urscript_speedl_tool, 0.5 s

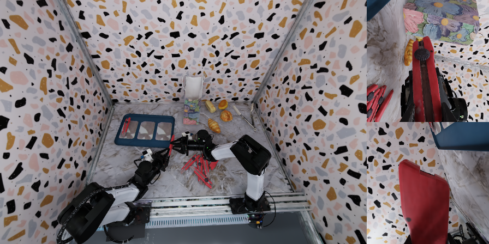R -39 751 423, -99 15 8, 11 93 -35, 32. L -61 740 377, 53 13 84, -11 -97 22, 28. Camera 882, 2 79 62, 100 -3 0

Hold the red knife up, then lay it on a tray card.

speedl(in_tool([-0.001, 0.001, 0.000, -0.01, 0.00, 0.00]), a=5) # right
rq_move(144) # right
speedl(in_tool([0.000, 0.000, 0.000, 0.00, 0.00, 0.00]), a=5) # left
rq_move(255) # left
